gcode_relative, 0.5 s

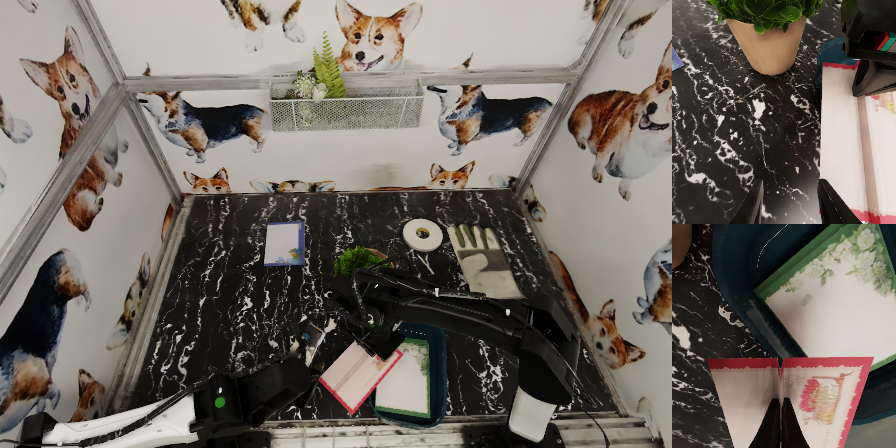R 173 -17 115, -1 0 -100, -71 -70 1, 2. L 140 115 139, 60 -46 -65, -61 -80 0, 41. Camera -121 66 894, 64 -1 -77, -2 -100 -1

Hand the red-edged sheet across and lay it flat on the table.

T1 G91 G1 X0.0 Y0.0 Z0.0 A0.0 B0.0 C0.0 S0.0
T2 G91 G1 X-27.8 Y-58.1 Z-10.6 A0.5 B-0.1 C-7.4 S42.1
